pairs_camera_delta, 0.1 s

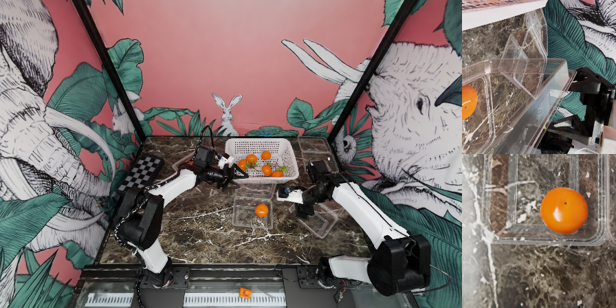R 231 213 786, -51 52 69, 8 -77 64, 80. L 41 110 807, 93 25 28, 37 -59 -72, 79. Camera 882, 1 -64 -77

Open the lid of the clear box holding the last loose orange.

R: position x=+2 y=-4 z=-6 rotation rx=+0.7 ry=+3.6 rz=-1.9 grip=+1 | L: position x=-3 y=-11 z=+15 rotation rx=-1.4 ry=+1.3 rz=+0.8 grip=+1
